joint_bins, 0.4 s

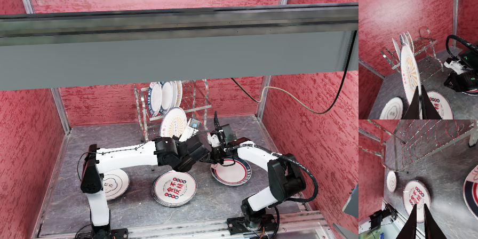R joints 21 64 42 -27 -24 36, 264 -136 153, 43 58 -69, 6 -78 -62, 15. L joints -87 93 95 -51 -73 -25, 181 -39 366, 97 -13 -22, -20 -91 -37, 5. Camera -629 64 1076, 79 -8 -61, -11 -99 0

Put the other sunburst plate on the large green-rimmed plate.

142 134 147 120 160 130 41 127 122 100 92 136 94 0
